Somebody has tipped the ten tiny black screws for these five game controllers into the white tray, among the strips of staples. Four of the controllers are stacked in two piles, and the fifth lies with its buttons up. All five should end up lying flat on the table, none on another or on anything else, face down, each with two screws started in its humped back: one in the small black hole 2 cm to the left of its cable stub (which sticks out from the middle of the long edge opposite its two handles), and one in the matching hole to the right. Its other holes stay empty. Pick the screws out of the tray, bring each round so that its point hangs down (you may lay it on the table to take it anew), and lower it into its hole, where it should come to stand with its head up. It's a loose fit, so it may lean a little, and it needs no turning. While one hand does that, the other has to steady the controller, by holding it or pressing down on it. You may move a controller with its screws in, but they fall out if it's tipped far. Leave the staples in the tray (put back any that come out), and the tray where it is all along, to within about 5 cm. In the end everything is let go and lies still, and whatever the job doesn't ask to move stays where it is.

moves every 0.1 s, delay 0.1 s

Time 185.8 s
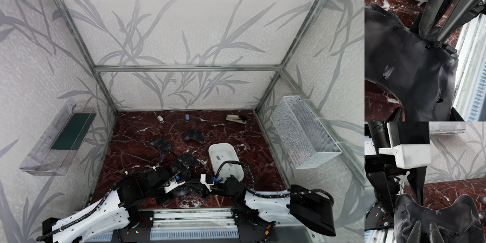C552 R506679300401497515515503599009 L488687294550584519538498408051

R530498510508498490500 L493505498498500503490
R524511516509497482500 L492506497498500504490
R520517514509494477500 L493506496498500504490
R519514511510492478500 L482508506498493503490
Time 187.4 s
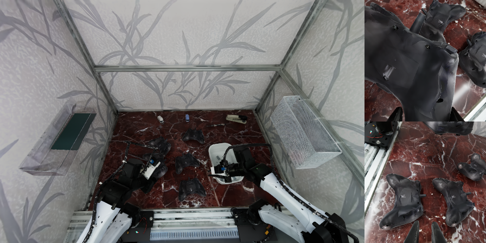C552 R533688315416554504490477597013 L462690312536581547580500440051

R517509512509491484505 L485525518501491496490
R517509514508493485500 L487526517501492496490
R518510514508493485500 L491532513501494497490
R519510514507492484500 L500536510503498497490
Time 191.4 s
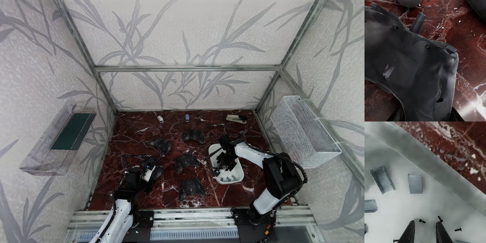C552 R559726336490599494428497569022 L455725320531577555588498453050

L500503497
R500501498499500500493 L499503496
R501503497498500500493 L499502497
R501504497 L499501496498500501509
R500504497498500499500 L499501497
R500503499 L499500497499500501523
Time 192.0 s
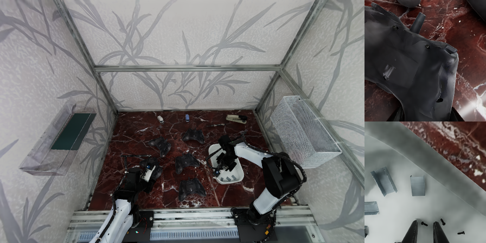C552 R559727335490599492428498569016 L455725320531577555588498453051

R499503500498500500500 L499499498499500501522
R500503501 L500495503502500500513
R500503502 L499491509505499500500
R500502502 L499478509505499500500
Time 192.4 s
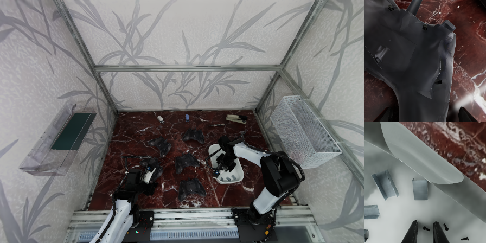C552 R559728334491599490427500569016 L455728316531580550588495453072

R499502502 L500465509505499501500
R499502502 L500454510505499500500
R500502502 L499447513506499500500
R499502502499501500484 L505448507504498501500
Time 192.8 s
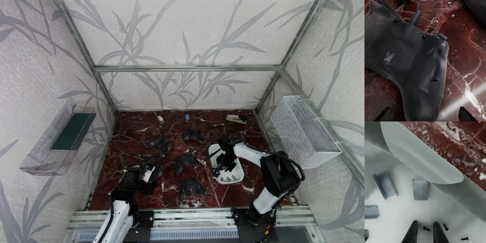C552 R559728334491599490427500569016 L455720317531580551588495453072

R499502502499501500484 L510451501501498502500
R499500502499501500495 L511460500502498501500
R499501502500501500495 L516472497501494502500
R499501502500501501495 L524483493501492502500
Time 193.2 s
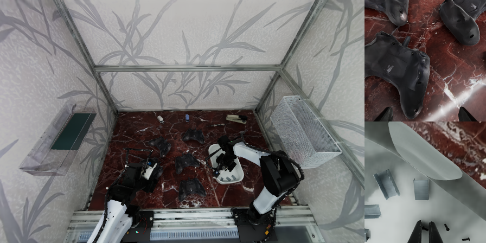C552 R559728334491599489427501569007 L459708315532581549587496451072

R499501502 L529485493502492502500
R499495502 L528483498504488500505
R499489502 L529482502505484499505
R499486502 L529482504506484498500
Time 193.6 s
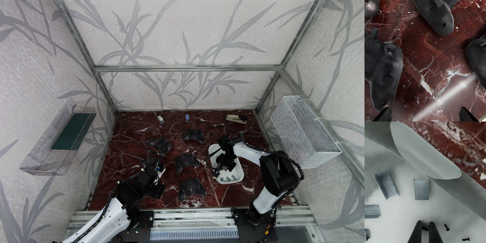C552 R559728334491599489427501569007 L469709307529586542585497447075

R499485502500505501495 L534481503506484497500
R499485501500510501495 L536481503506484496500
R500487499500513501495 L537480502507486495500
R500487499501517501495 L540482500506486494500
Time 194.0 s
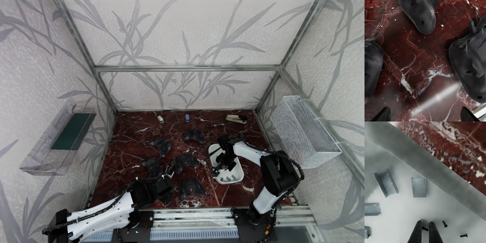C552 R559727334491599489429502571007 L479709302521589540587502450076

R500487500501521501495 L542483498505487494500
R501488499502521501495 L541483498505488494500
R501490498501523501495 L540492497504488494500
R501491499501524502495 L536500497504489495500
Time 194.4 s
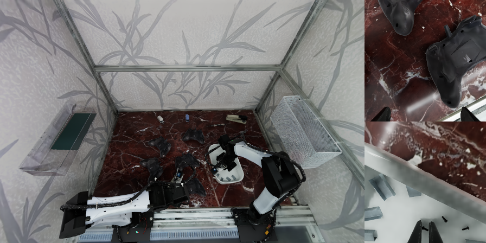C552 R559726334491599490441503581007 L490708298517590541589504455076

R500491501502522502495 L531503499504490495500
R500491502503524502495 L524496503504492493500
R500491502503527502495 L519489507505494491500
R500491502504529503495 L516486509506496491500
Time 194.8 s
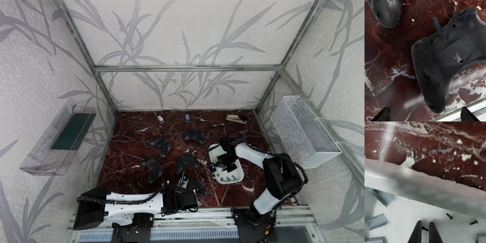C552 R560726333490599491459504591007 L495712295511591540592506461076

R500491503504531503495 L515486509506497493500
R500492504504532503495 L514486509506497493500
R499492505504532502495 L514487508506498493500
R499493505504532502495 L511490507505498495500
